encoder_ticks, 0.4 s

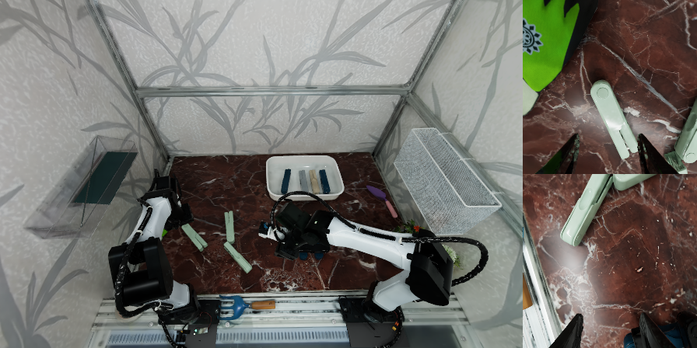R joints 55 88 63 -41 -9 -16, 180 0 117, 8 42 -90, 96 -29 -5, 49. L joints 13 84 61 -54 2 -10, 288 368 103, 21 3 -98, 38 -92 5, 54. Camera -121 61 882, 64 0 -77, -1 -100 -1
2673,3050,2767,1578,1941,1870,49,2201,3009,2741,1435,2065,1935,54

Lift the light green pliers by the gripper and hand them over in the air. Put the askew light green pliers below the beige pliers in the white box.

2762,3159,2885,1597,2060,2079,49,2190,3056,2777,1397,2051,1835,54
